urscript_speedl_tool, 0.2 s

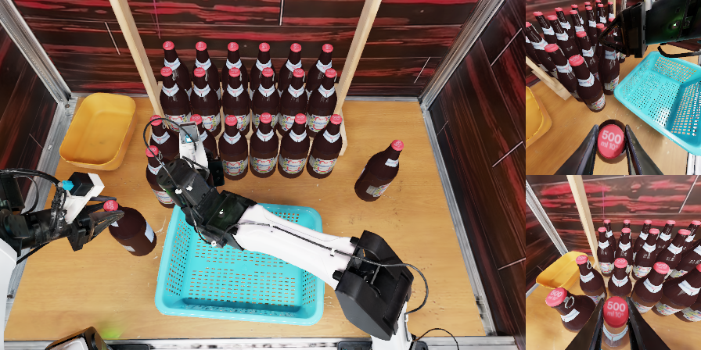R -125 625 400, -21 32 92, 98 3 21, 29. L -278 649 274, 70 51 51, 59 -1 -80, 35. Camera 867, 3 88 48, 100 -3 0

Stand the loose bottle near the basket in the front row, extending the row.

speedl(in_tool([0.002, 0.001, -0.002, 0.00, 0.01, 0.02]), a=5) # right
rq_move(255) # right
speedl(in_tool([0.001, -0.001, 0.000, 0.00, 0.00, 0.00]), a=5) # left
rq_move(164) # left
